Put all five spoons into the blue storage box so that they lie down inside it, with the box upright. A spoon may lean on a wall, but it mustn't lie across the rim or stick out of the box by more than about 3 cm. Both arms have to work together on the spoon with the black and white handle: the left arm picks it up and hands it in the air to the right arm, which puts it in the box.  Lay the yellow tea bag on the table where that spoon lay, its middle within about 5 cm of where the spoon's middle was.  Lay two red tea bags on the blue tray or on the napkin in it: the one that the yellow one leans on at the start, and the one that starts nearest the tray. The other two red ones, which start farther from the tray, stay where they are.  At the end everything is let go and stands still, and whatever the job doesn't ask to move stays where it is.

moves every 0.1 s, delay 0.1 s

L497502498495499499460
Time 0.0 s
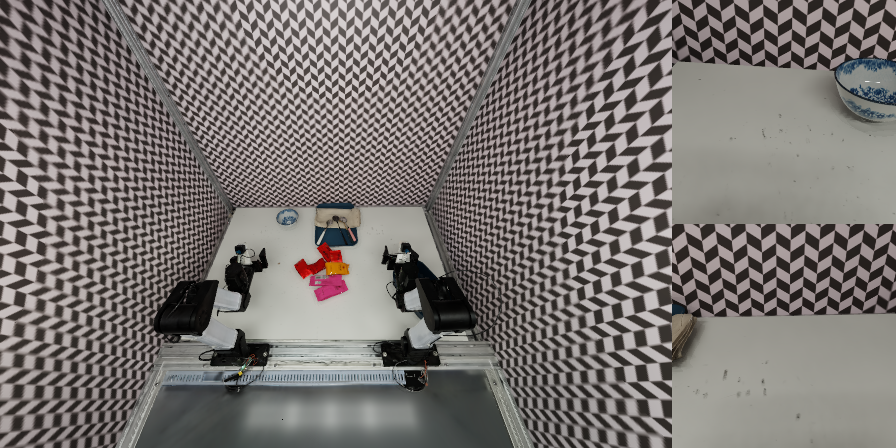C551 R561691374505512599600500495091 L402695374493519598600496508092

L495503496491499499460
L490503494485498498477
L486503493481497497500
L485509492476497496500
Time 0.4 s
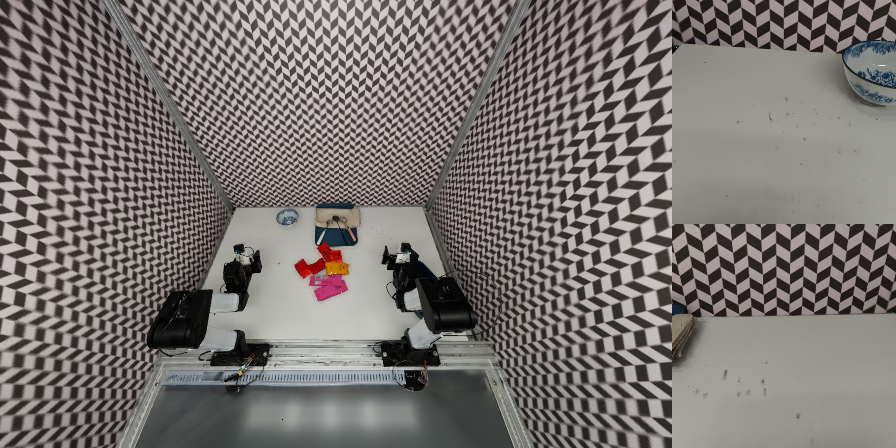C551 R561691374505512599600500495091 L400695372491526596599496510051

L487518488471498495500
L488525485469498494500
L489525482468498494500
L489522481469498494500
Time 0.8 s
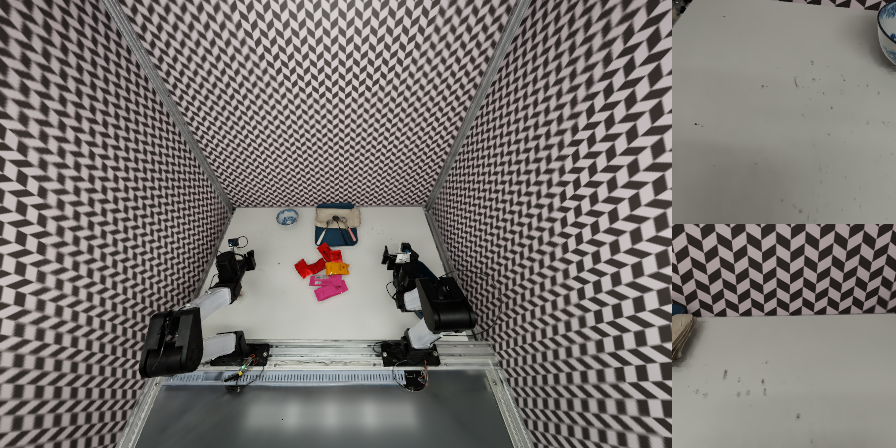C551 R561691374505512599600500495091 L395696371488547587599496515050

L489517481470498495500
L489514481471498495500
L489516480471498495500
L489519478470499495500
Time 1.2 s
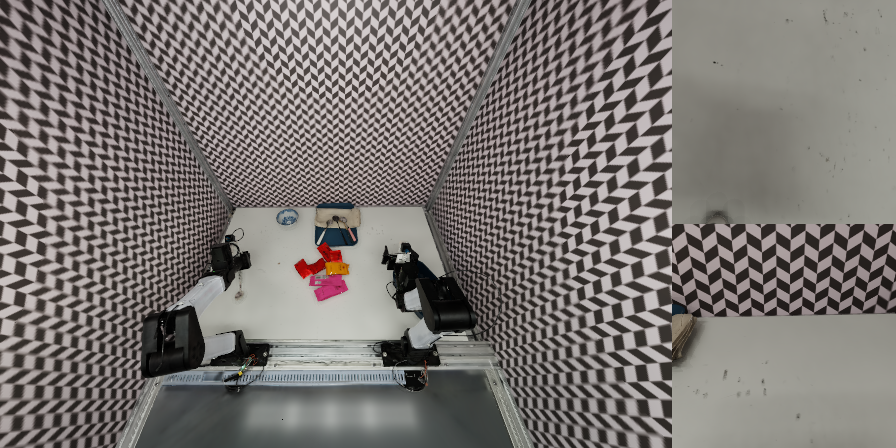C551 R561691374505512599600500495091 L390698368488569572598496520050

L489518477470499495500
L491515479472499495500
L493511480475499496500
L494509481479500496500
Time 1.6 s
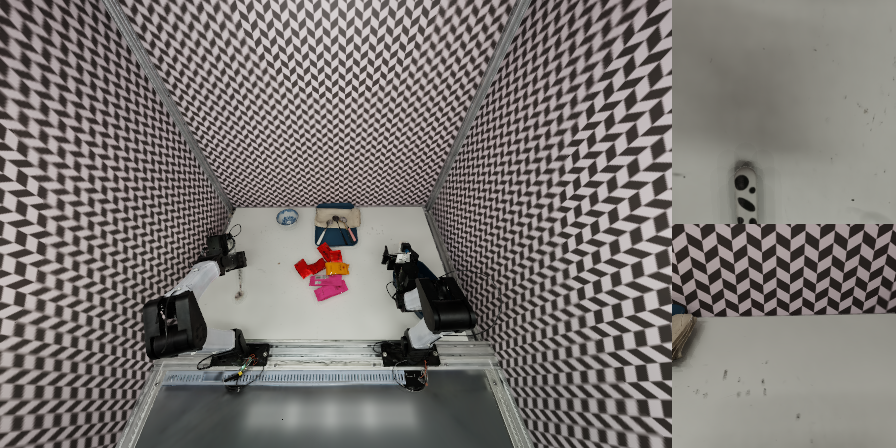C551 R561691374505512599600500495091 L386702365490586551597498524050

L496507484484500497500
L495505486486500498500
L495504488486500498500
L493503489486499498500
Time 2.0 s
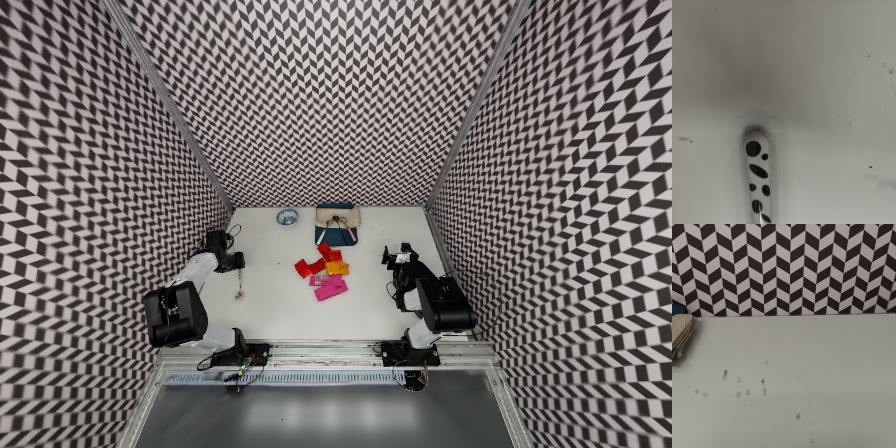C551 R561691374505512599600500495091 L385705361492593537597498525050

L492503489486499498500
L495502490489499499500
L497501491492500499500
L498500492495500500500
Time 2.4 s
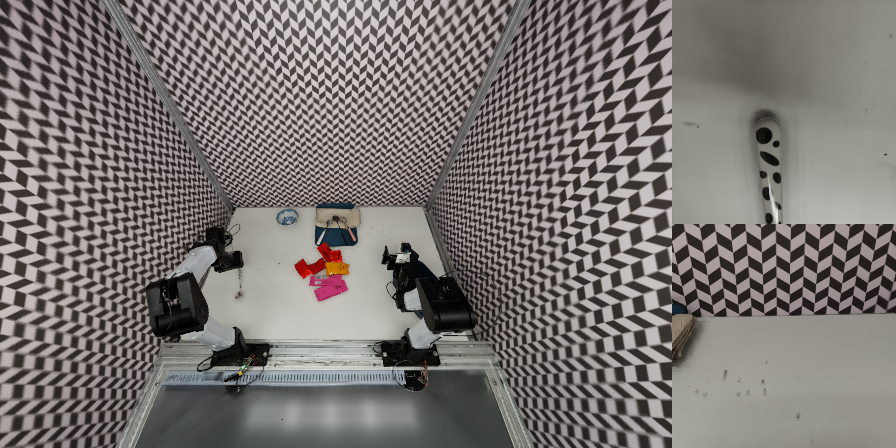C551 R561691374505512599600500495091 L383706360494596527597499526050

L497499495496500500500
L497499496
L497498497
L497498498
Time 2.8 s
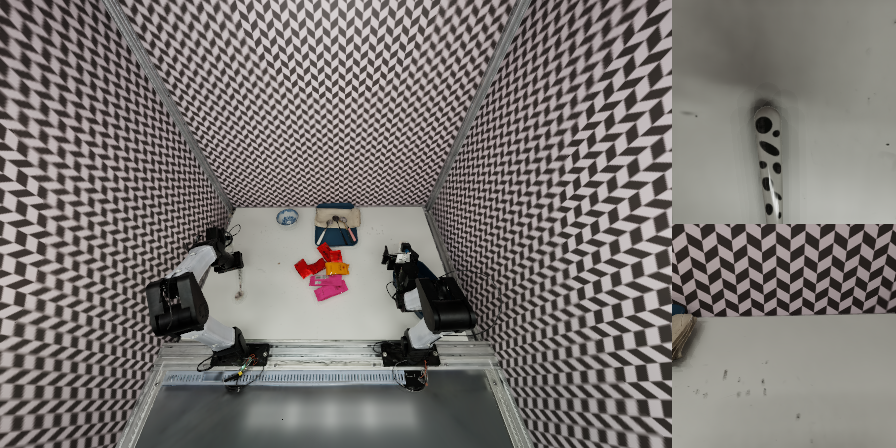C551 R561691374505512599600500495091 L384706359495597525597499526050

L497498498
L496498498
L496498498
L496498498
L497498498
L497498499
L497499499
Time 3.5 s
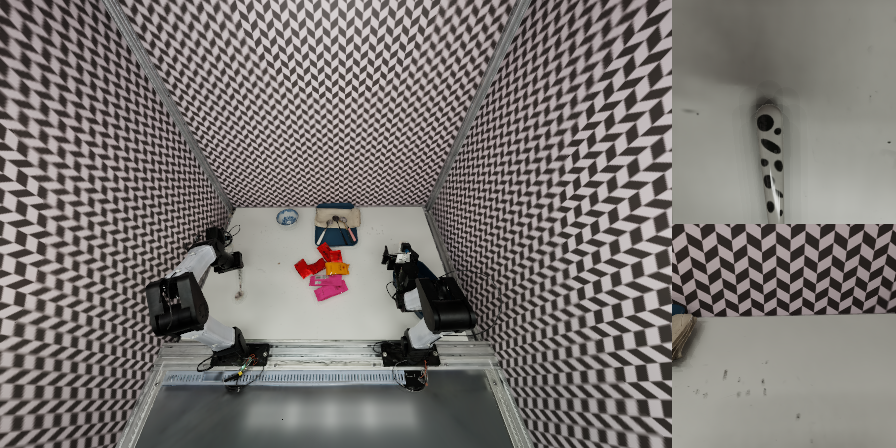C551 R561691374505512599600500495091 L383706359495597525597499526050

L497499498
L498499498
L498499498
L498499499
L498499499
L498499499
L498499499
L498499499
L498499499
L498500499
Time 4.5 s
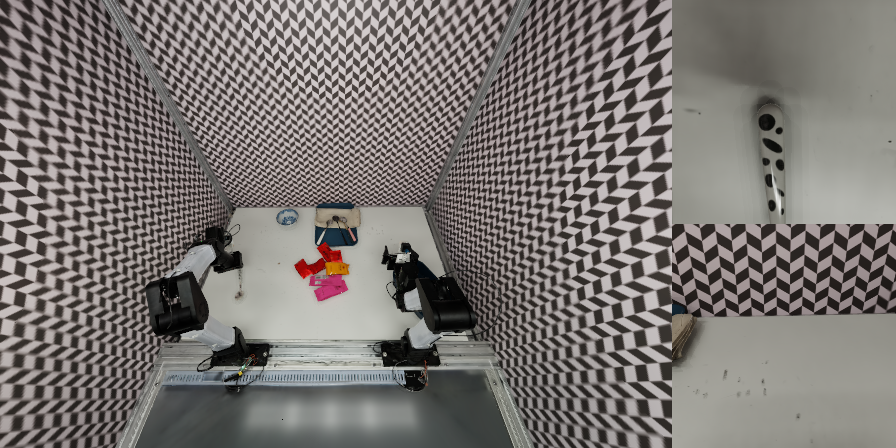C551 R561691374505512599600500495091 L383705359495597524597499526050

hold
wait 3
L499503501
L499505501
L499507502
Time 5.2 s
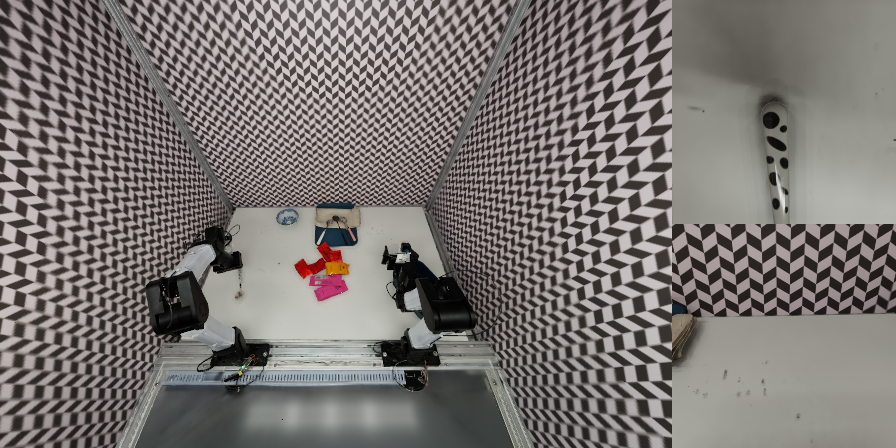C551 R561691374505512599600500495091 L383706358494597523597500526050

L498508503
L498509503
L498509502
L499511501
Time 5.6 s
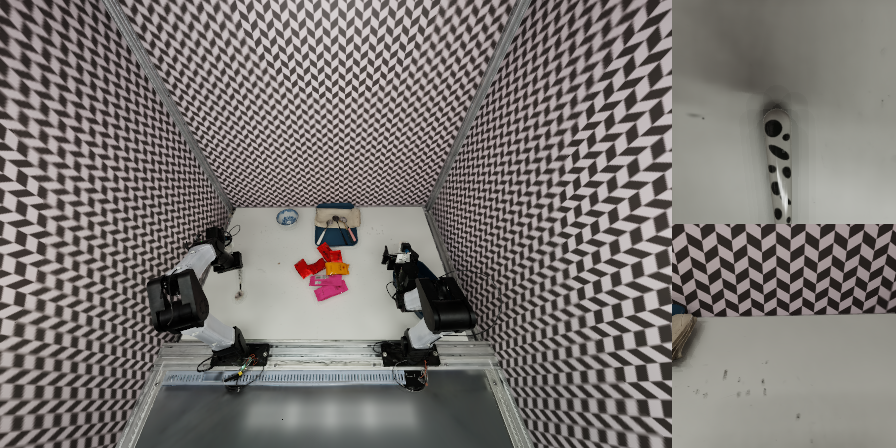C551 R561691374505512599600500495091 L382707359494597523596500526050

L499512501
L500513500500499500500
L500514499
L500515498
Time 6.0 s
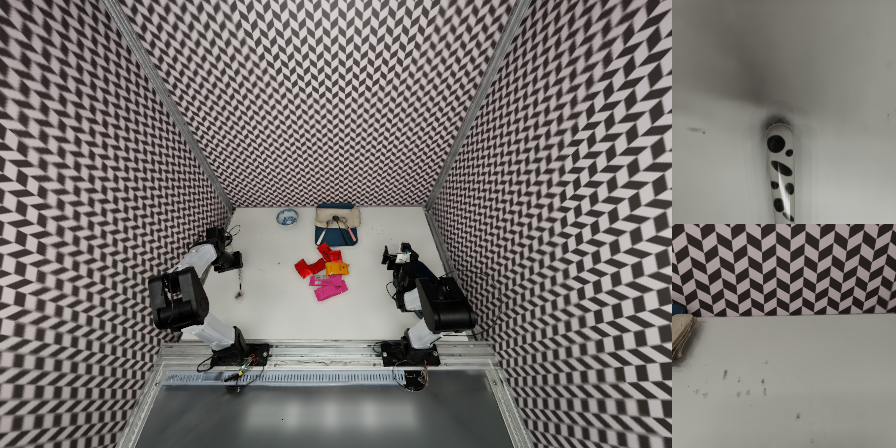C551 R561691374505512599600500495091 L381709361494597524596500526050

L500514498
L500514498
L500514499
L500513499
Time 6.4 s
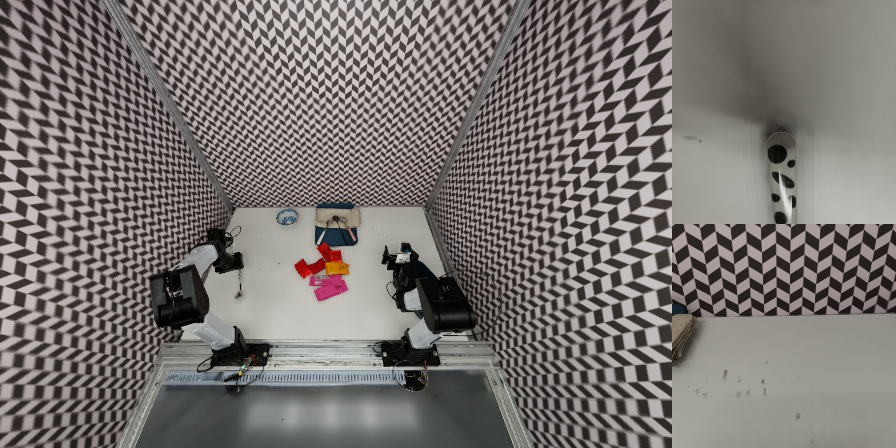C551 R561691374505512599600500495091 L381711361494597524596500527050

L500514498
L500514498
L500514498
L500515498
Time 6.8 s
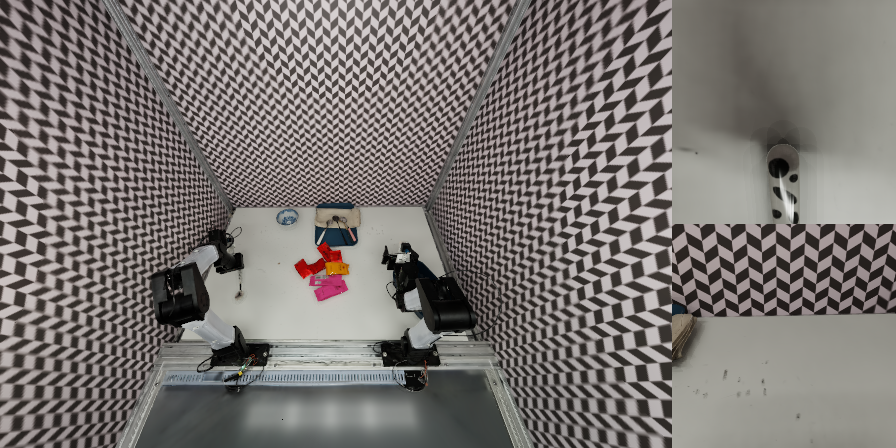C551 R561691374505512599600500495091 L381714362493597524596500527050

L500515498
L501514498
L501514498
L501514498
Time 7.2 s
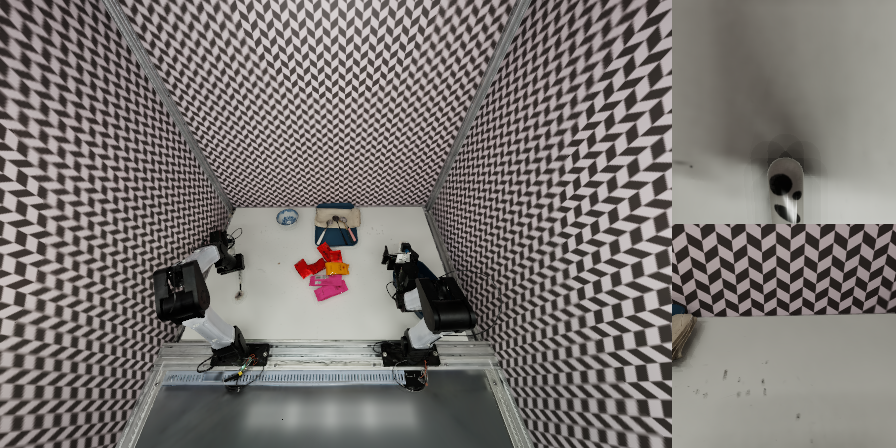C551 R561691374505512599600500495091 L380716363493597524596500527050

L501514497
L502514497
L502515497
L502514497
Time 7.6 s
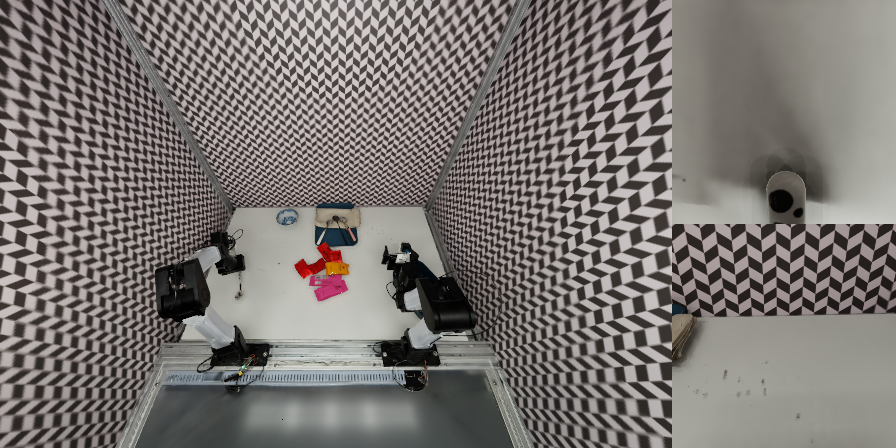C551 R561691374505512599600500495091 L380719363493597524596500527050

L502514496
L502514496
L502514496
L502515495
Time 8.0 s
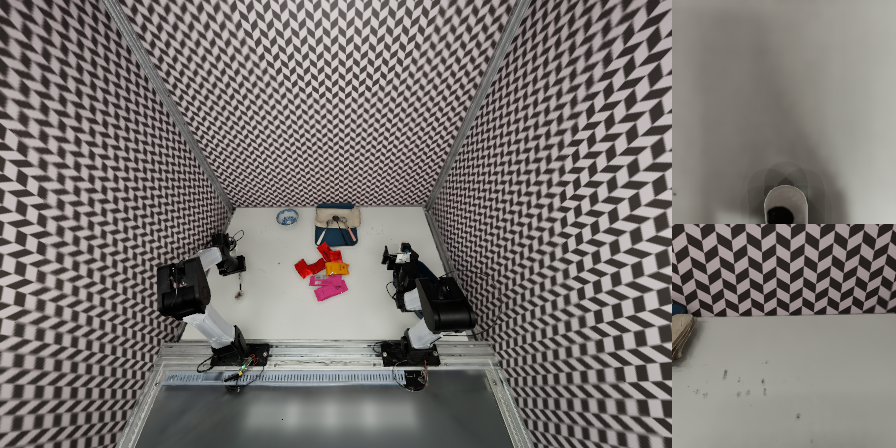C551 R561691374505512599600500495091 L380721363493597524596500527050

L503515494
L503514494
L500500500
L500500500500500500500
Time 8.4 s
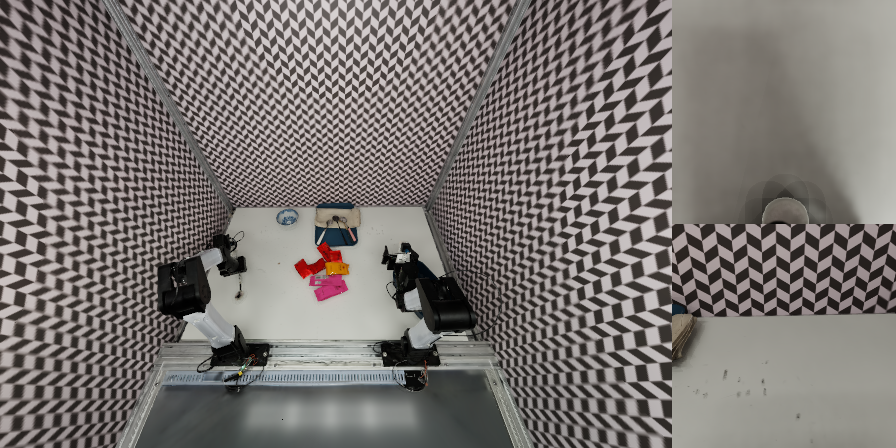C551 R561691374505512599600500495091 L380723363493597525596500527050

hold
hold
hold
R500500500500500500460 L501501499500500500460
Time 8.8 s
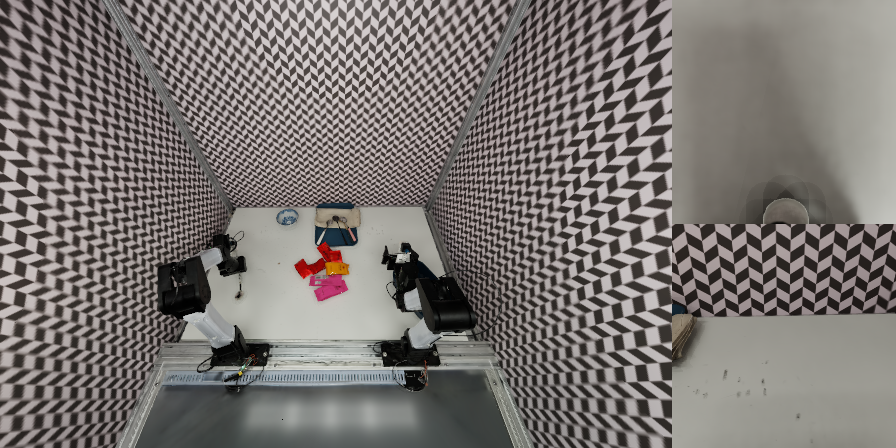C551 R561691374505512599600500495091 L380723364493597525596500527050

R500500500500500500460 L501501499500500500460
R500500500500500500472 L501501499500500500469
R500500500500500500493 L501501499500500500485
L501501499500500500486
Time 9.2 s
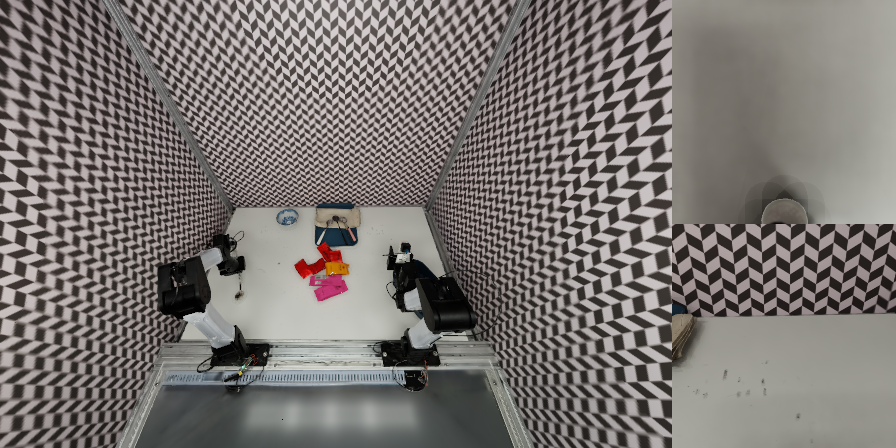C551 R561691374505512599600500495048 L380723364493597525596500527015

L501501499500500500486
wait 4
R495499497498498504500
R489498495495495507500
R481497490492491513500 L501492499
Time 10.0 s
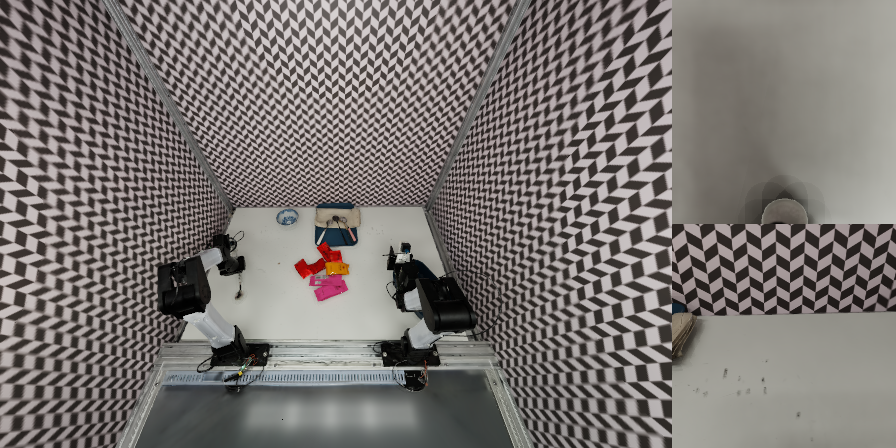C551 R560691373505513599600501495046 L380723364493597525596500527015

R474497487489488517500 L500483499
R470503486486486519500 L509470499501501493490
R467509486483485519500 L517458500502502486490
R472510490485488516500 L518456505505502485490
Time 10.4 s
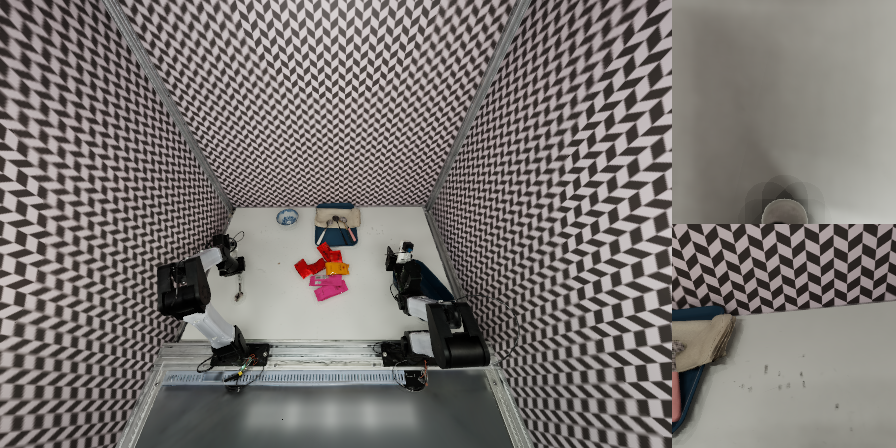C551 R555687370494518598599515503046 L381721362495597522596499527015

R472507490485488516500 L525456504506502481490
R471504489486487517500 L533460500504503477490
R475500490489489515500 L531467499503503479490
R473497489489488516500 L535467500504502478490
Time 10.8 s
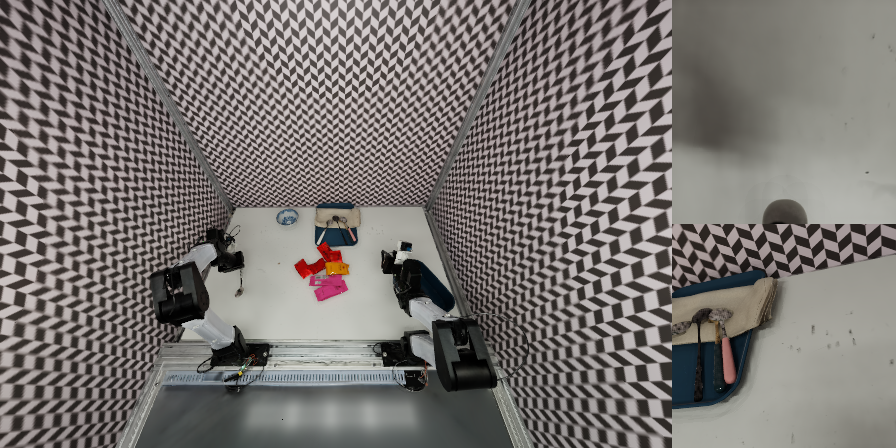C551 R548689367481528594595531510046 L387712363511596525595483524015

R471497488488487516500 L541467500505502476490
R474495490490489514500 L537469500505501479490
R473493490491488515500 L542469502505502478490
R472494488490488516500 L547469502505502477490
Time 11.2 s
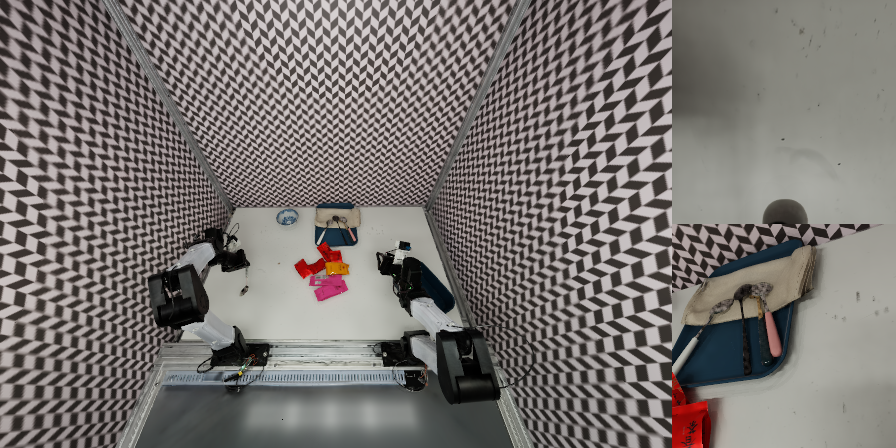C551 R542689363467534588587546515046 L396706362530592527591464522015

R474493489491489515500 L545472501505502478490
R473489489492488516500 L547472500505502476490
R472488488491488517500 L549473497505502475490
R474488489492489515500 L545476498504502477490
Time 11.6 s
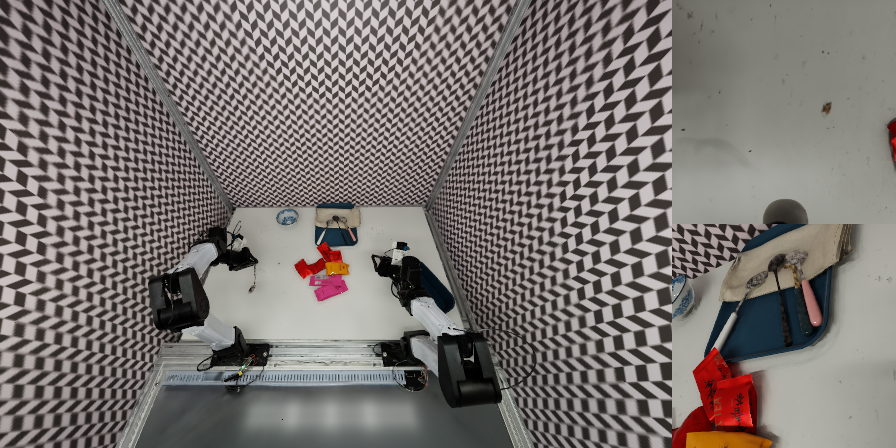C551 R536689361455537582579558517046 L407702362544585529584450519015

R472487488492488515500 L547474499505502476490
R472486487492487516500 L548472501506502475490
R474487489493488515500 L543473501505501477490
R474487488492488516500 L545471501506502476490
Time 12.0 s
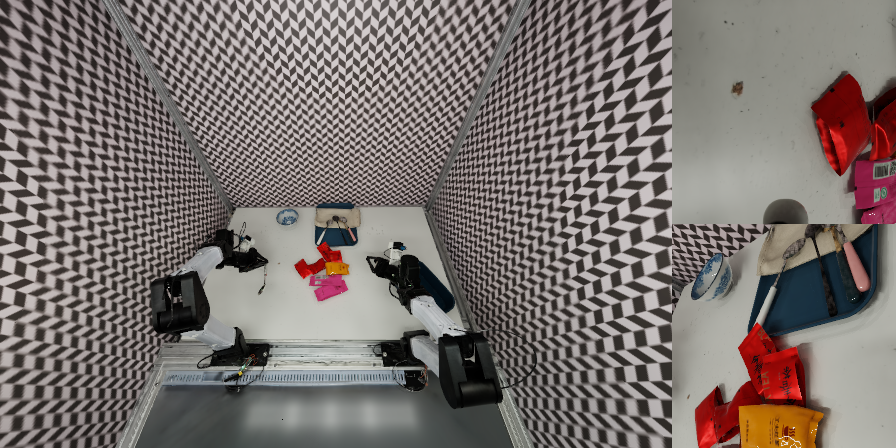C551 R530688357443536574568571518046 L419700361560575529574434517015

R472487487491487517500 L547469503506502474490
R474488489492488515500 L542470502506502476490
R473487489492488515500 L544468502506502475490
R472484489493488516500 L545466503507502474490
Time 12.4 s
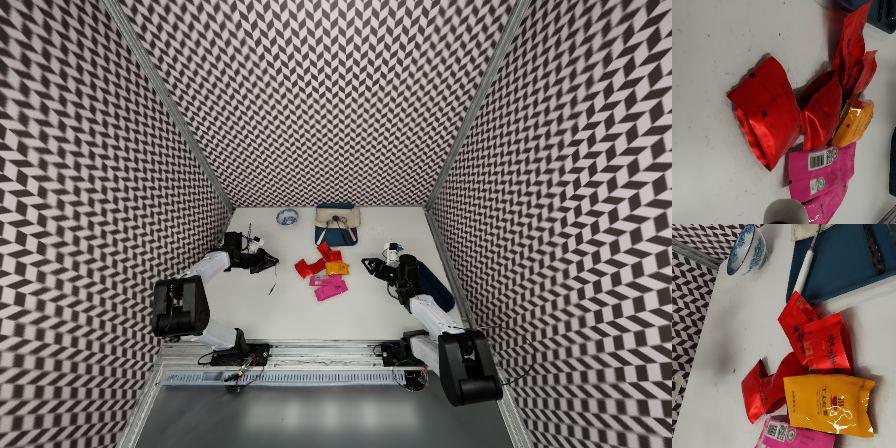C551 R524688354432534565556581516046 L432697360573562529560422515015

R475483491495489515500 L541467503506503476490
R475482491495488516500 L543465503507503475490
R474483490494488517500 L543463505508503474490
R476485490494488515500 L540465503507503477490
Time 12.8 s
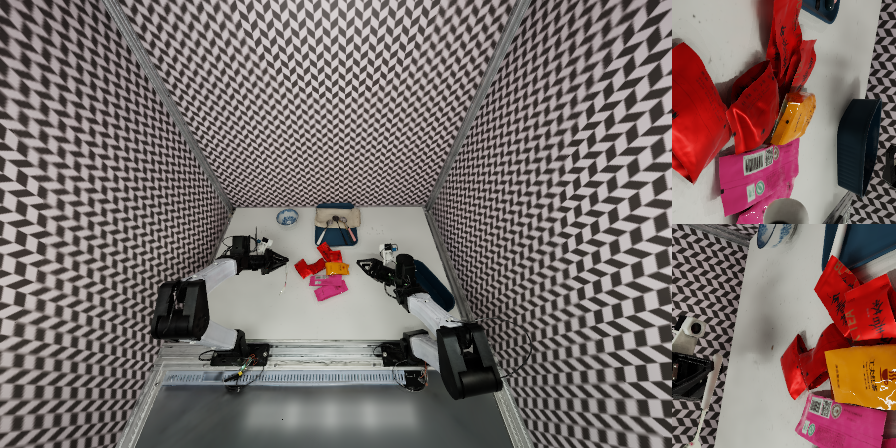C551 R517686351422529556542590513046 L444694359583546530544411513015

R475485488494488516500 L541461504508504476490
R475485487493488517500 L542458506510504474490
R477487487494489515500 L538463504509504476490
R478489486494489515500 L540467503507504478490
